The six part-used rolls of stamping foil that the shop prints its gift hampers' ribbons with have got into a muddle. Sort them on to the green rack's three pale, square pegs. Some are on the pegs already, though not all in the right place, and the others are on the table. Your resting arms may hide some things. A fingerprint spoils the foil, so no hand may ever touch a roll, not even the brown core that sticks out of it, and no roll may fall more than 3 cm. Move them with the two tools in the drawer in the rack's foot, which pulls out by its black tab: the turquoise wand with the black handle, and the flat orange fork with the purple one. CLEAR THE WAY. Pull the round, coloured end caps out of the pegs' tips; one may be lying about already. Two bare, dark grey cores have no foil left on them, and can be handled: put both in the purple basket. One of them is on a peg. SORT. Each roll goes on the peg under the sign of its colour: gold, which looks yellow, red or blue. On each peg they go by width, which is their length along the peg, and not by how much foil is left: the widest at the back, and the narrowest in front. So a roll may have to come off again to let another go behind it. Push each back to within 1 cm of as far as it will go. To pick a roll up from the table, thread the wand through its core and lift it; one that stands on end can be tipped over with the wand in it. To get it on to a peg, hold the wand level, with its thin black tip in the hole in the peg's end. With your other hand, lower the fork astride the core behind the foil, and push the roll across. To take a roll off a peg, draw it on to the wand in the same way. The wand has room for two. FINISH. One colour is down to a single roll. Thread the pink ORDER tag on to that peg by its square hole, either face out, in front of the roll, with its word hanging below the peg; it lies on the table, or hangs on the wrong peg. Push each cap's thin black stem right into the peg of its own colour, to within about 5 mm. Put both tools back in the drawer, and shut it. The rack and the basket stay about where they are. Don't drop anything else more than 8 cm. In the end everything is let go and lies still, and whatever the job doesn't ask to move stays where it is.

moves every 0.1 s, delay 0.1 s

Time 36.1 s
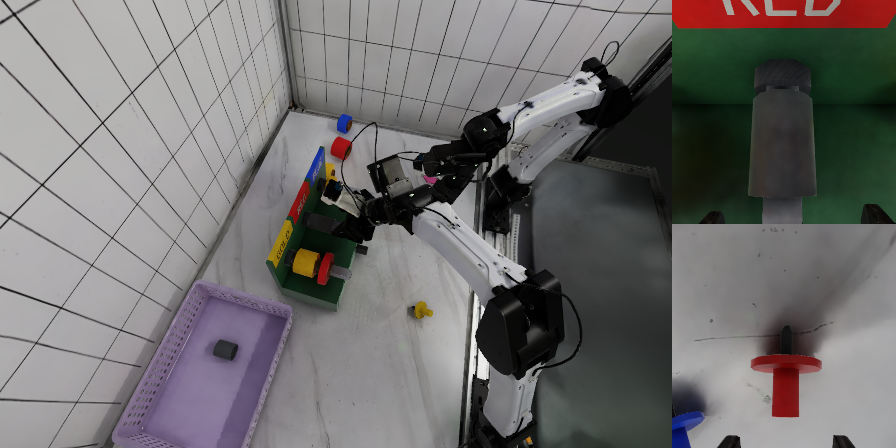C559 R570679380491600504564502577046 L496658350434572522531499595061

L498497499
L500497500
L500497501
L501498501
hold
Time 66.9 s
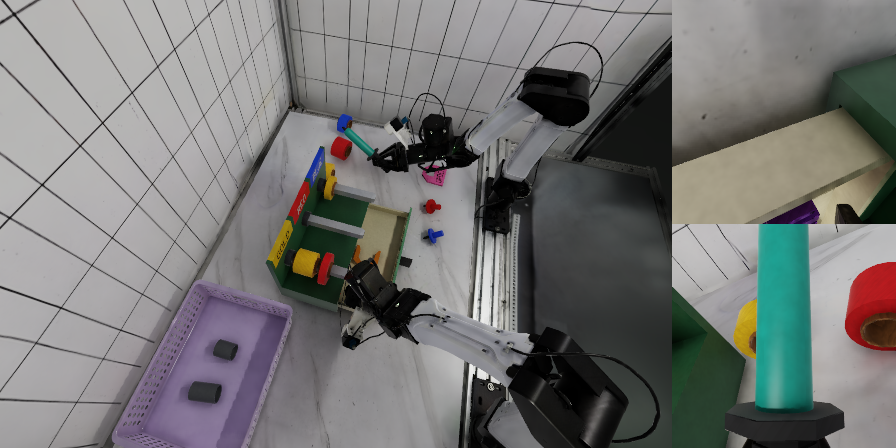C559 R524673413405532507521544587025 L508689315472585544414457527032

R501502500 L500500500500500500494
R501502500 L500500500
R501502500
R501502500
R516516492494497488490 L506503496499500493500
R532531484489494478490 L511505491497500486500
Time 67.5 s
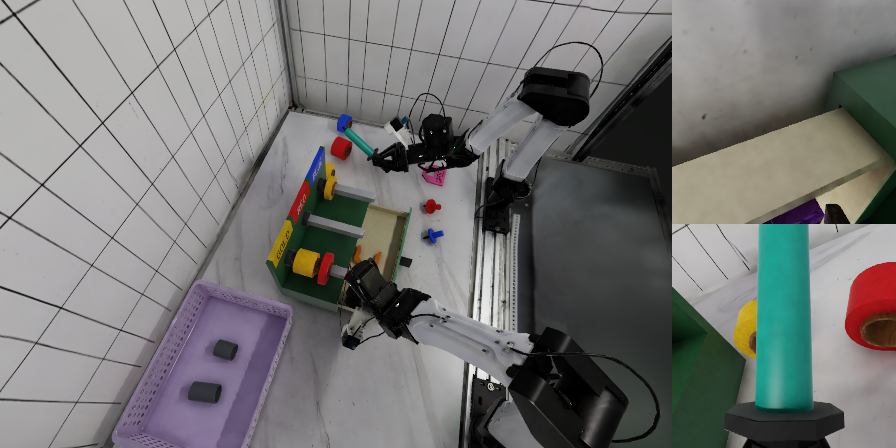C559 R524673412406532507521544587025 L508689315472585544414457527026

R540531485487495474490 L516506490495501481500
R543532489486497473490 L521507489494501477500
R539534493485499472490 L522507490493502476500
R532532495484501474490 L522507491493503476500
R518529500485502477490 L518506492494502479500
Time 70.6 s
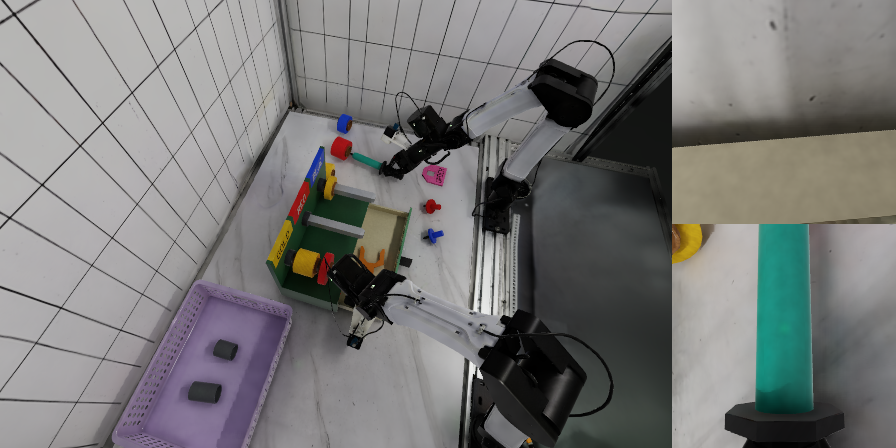C559 R535689414429571494546551573025 L516691314504594535406492533026

L500500501500500500474
L499500500500500500480
L499500500500500500480
L499500500500500500480
R498500502
R495500504500501499490
R494501505
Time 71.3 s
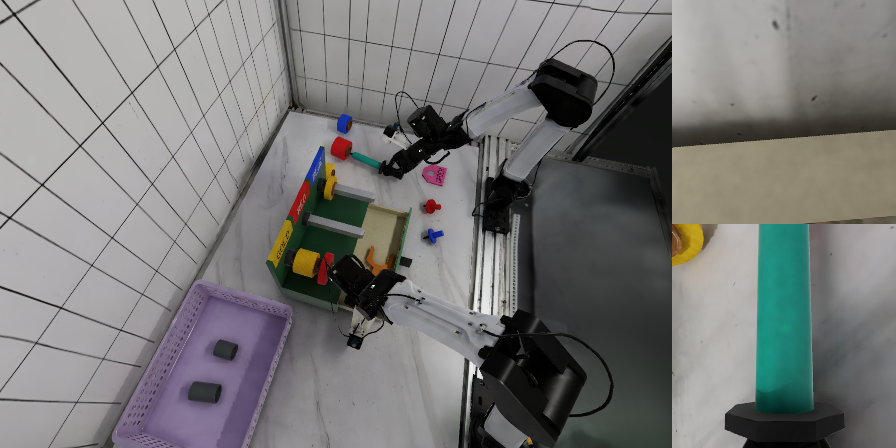C559 R535689415429570494545551573025 L517691314505594535406492533021

R494502505500501498490
R496502503500501499490
R497500502501500500490
hold
hold
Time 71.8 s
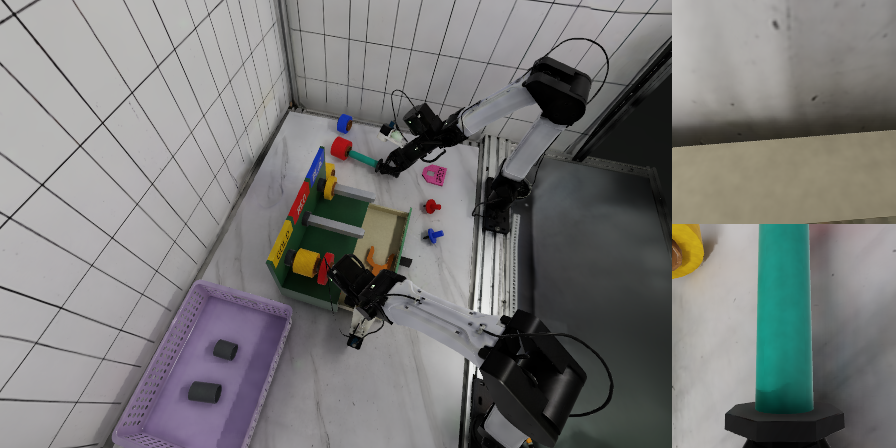C559 R532689416429570494545551573025 L517691314505594535406493533021

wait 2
R496500504
R492501506
R488503508500500498490
R486505509499500497490
R481504512
R480504514
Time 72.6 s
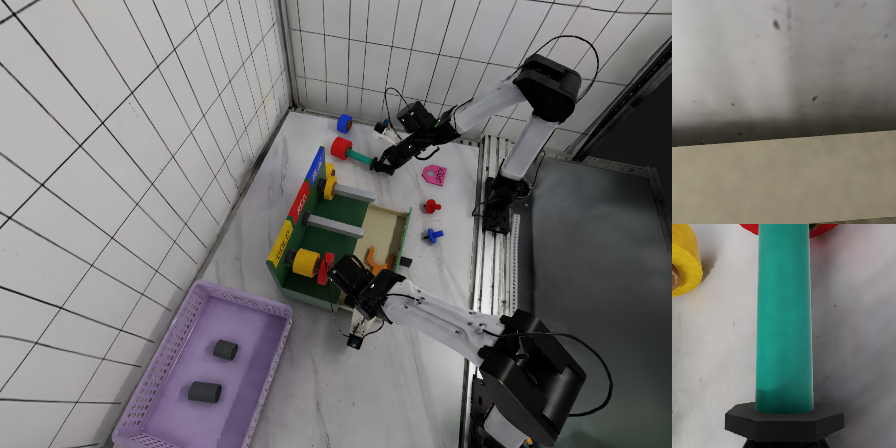C559 R527689419429571494546551573025 L517691314505594535406493533021

R478503515500500498490
R478502516
R482502513
R486503511500500499490
R494504506
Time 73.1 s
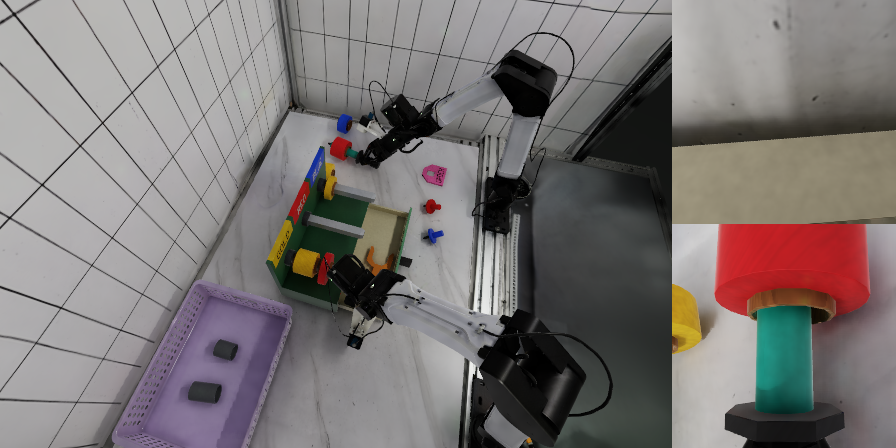C559 R516688426429570495545551573025 L517691314505594535406493533021

R498503503500501499490
R501503501
R501503501
R501502501
R501502501
R501502501
R501503501
R501503501
R501502500
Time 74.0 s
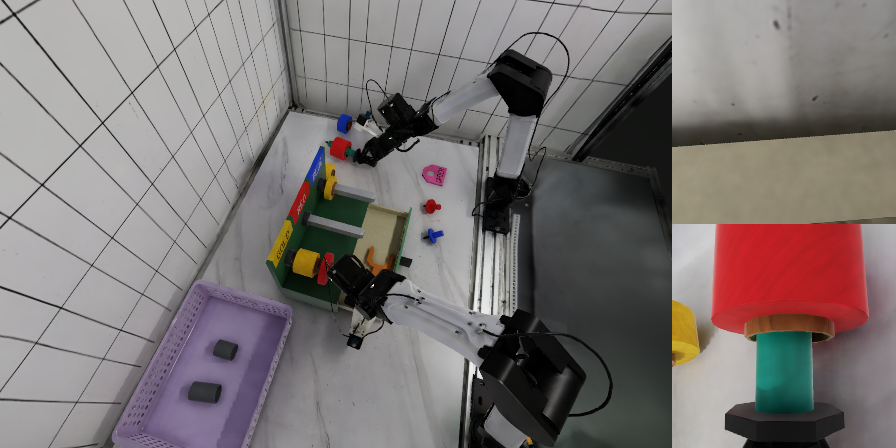C559 R515688426429570495545551573025 L517691314505594535406493533021

hold
hold
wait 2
R498491501502500504490 L503488501501500507490
R495482503504500508490 L507476502502501513490
R495473504504500507490 L513467494502501512490
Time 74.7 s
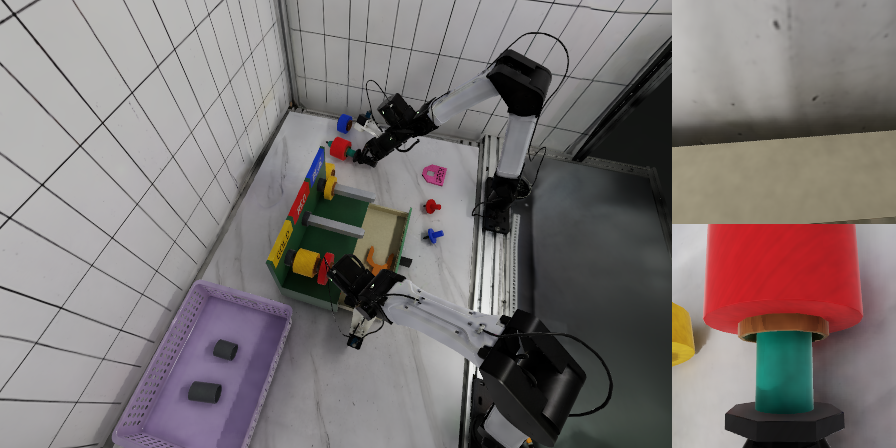C559 R515689427429570496546550573025 L517690314504594534406491534021

R496464503503500506490 L516458488501502510490
R496452497503501505490 L509448486504500507490
R493442493504503506490 L507445484505500503490
R503454483503506505490 L511443487510504501490
R515471472501508502490 L517438492515508499490
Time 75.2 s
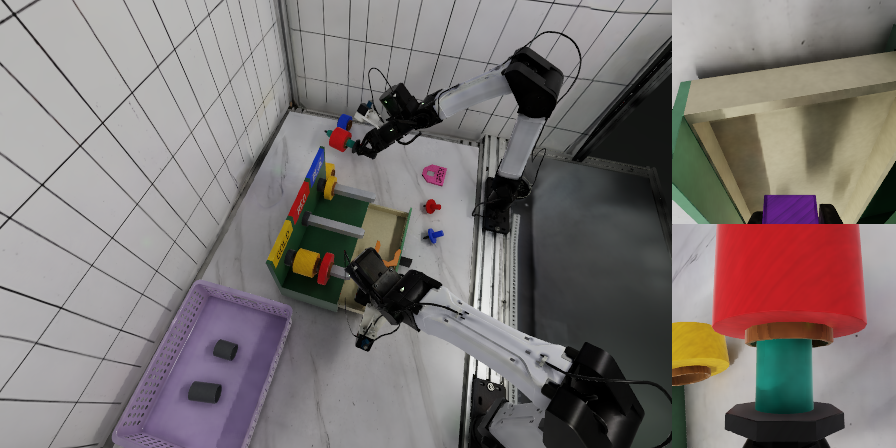C559 R513677427426567500545550574025 L519676311494592538408480533021

R528486460499510501490 L513435490520510503490
R535495453498512501490 L507433488523511506490
R540498449496513501490 L501437487518513513490
R542496449495514502490 L499442490513516520490
R542495453494515503490 L503450498503521528490
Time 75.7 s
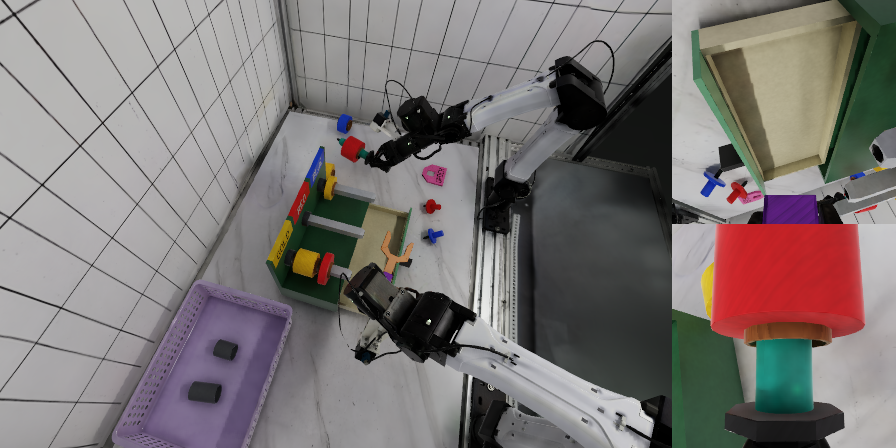C559 R526672404426567504551552568025 L519654305491582556413466537021

R542496455493515504490 L505457500496524534490
R540497457492514506490 L501459503491524540490
R540498458491513507490 L498458505490523544490
R538497458490509509490 L496460504489521545490
R535495457489507511490 L495461504489519545490
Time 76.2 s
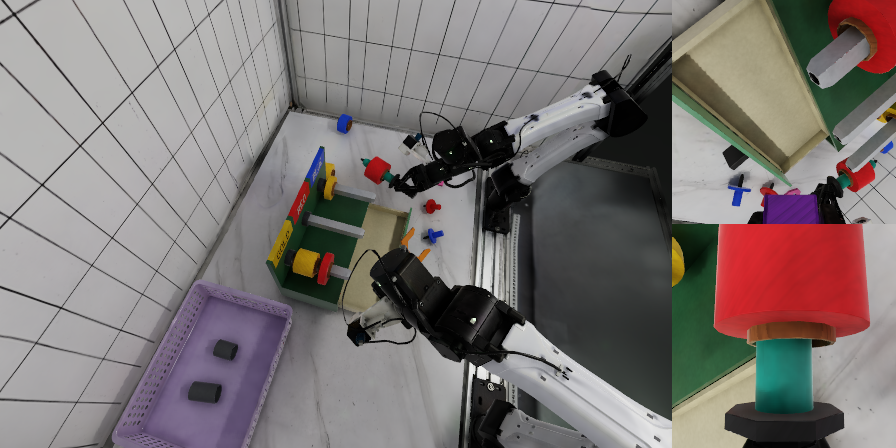C559 R541669380421561501550563560025 L520643307476581554447443563020

R530490454486502513490 L495460505490517545490
R525486450485498515490 L495460506491516545490
R522489445485493512490 L497457508493514545490
R520491440485489511490 L499456510494513545490
R514486435484485509490 L502461512494512542490
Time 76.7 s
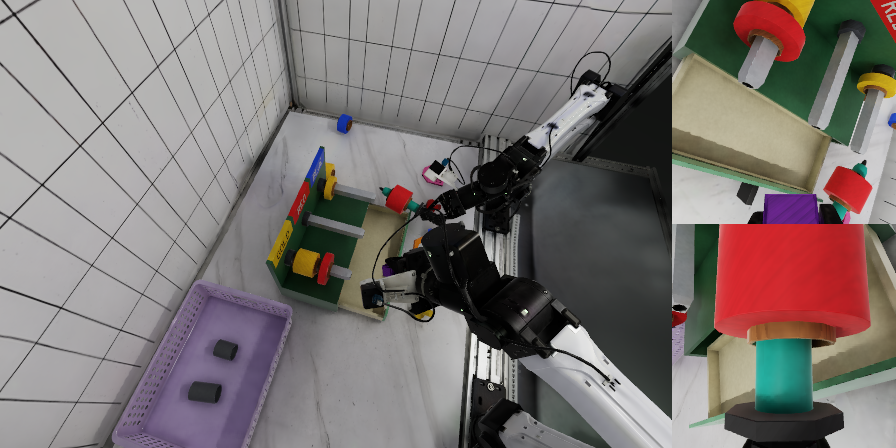C559 R553667356416551481534576555025 L522634311455572552490438578020

R510480431483482508490 L504465514494511539490
R500480440486484506490 L503472510495507531490
R495479446488484505490 L502477507497505524490
R486477460489488505490 L495481501500501515490
R482475471490491506490 L491486498501499509490
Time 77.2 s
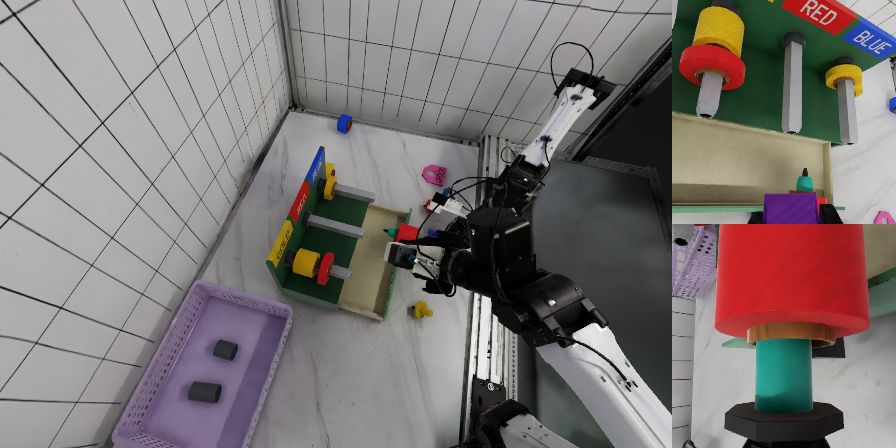C559 R556668332424549457522582553025 L526628317441560554525450583020

R479480484493494506490 L492487498502498506490
R478483494495496506490 L495487499503499505490
R479485498497498505490 L495486498504498505490
R480485500497498505490 L496483498505499505490
R486484497497498506490 L496483498505498505490
